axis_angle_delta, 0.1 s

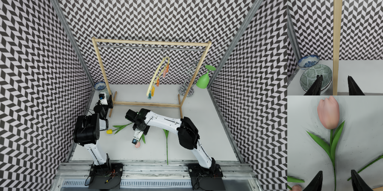R 234 91 75, 10 2 -99, 38 92 6, 48. L 462 349 177, 100 -3 2, -3 -100 1, 46. Camera -108 72 902, 62 0 -78, 0 -100 0

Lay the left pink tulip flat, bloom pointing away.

right position: 0.5 -0.8 -1.0; rotation: -0.41 0.82 0.40 5.0; gripper: 4.7
left position: -1.2 -0.2 -3.3; rotation: 0.05 1.00 -0.06 6.7; gripper: 4.6
